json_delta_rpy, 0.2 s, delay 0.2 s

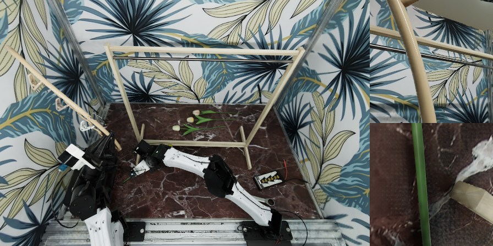R 301 227 19, 28 35 -89, 70 56 44, 7. L 194 268 436, 69 -44 58, -56 -83 4, 7. Camera -109 60 881, 62 -2 -79, -1 -100 2

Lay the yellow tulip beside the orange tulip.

{"right": {"position": {"x": -0.8, "y": -0.4, "z": 0.3}, "grip": 0.00}, "left": {"grip": 0.00}}
